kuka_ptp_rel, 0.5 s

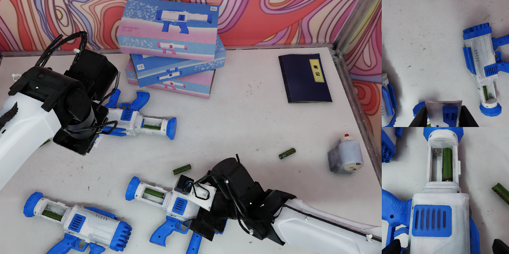R joints 42 85 34 -1 -18 -22, 221 -41 52, 23 62 -75, 94 -35 -1, 92. L joints -26 101 95 -75 -15 -91, 341 190 194, 25 18 -95, 90 -41 16, 34. Camera 20 -17 795, 49 -3 -87, -3 -100 2

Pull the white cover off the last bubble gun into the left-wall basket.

R: PTP_REL {A1 -0.09, A2 0.22, A3 0.25, A4 -0.08, A5 0.03, A6 -0.09}
R: GRIP(92.8)
L: PTP_REL {A1 3.91, A2 2.03, A3 6.37, A4 -1.12, A5 -9.14, A6 5.98}
L: GRIP(0.0)
